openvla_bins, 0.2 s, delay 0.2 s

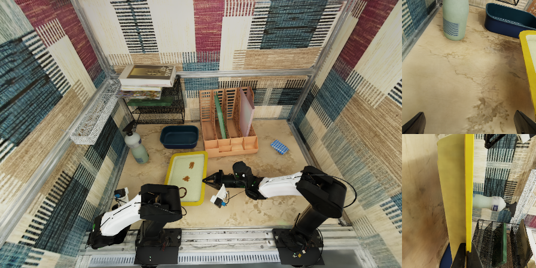R 20 220 798, -95 7 32, -28 -66 -70, 4. L -294 297 770, 1 -33 94, 97 -22 -9, 92. Camera 882, -3 -66 -75

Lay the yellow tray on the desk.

129 135 136 127 128 128 0 128 128 128 128 128 128 255
